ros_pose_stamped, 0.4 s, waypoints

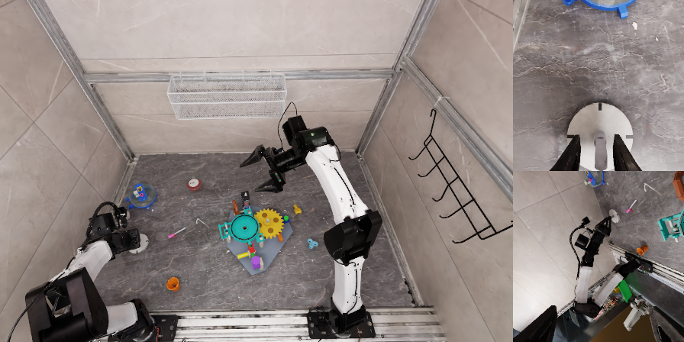R 341 -37 331, -13 88 -45, -38 -46 -80, 88. L 280 413 46, 49 10 -86, 21 -98 0, 28. Camera -104 -50 896, 64 0 -77, -2 -100 -1
right_pose: {position: {x: 0.3406, y: -0.0371, z: 0.3307}, orientation: {x: -0.841, y: 0.132, z: 0.154, w: 0.501}}
right_gripper: {position: 0.0878}
left_pose: {position: {x: 0.2800, y: 0.4126, z: 0.0461}, orientation: {x: -0.960, y: -0.103, z: -0.259, w: 0.026}}
left_gripper: {position: 0.0285}

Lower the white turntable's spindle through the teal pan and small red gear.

right_pose: {position: {x: 0.3406, y: -0.0371, z: 0.3307}, orientation: {x: -0.842, y: 0.133, z: 0.154, w: 0.500}}
right_gripper: {position: 0.0891}
left_pose: {position: {x: 0.2778, y: 0.4083, z: 0.0386}, orientation: {x: -0.961, y: -0.101, z: -0.257, w: 0.024}}
left_gripper: {position: 0.0277}
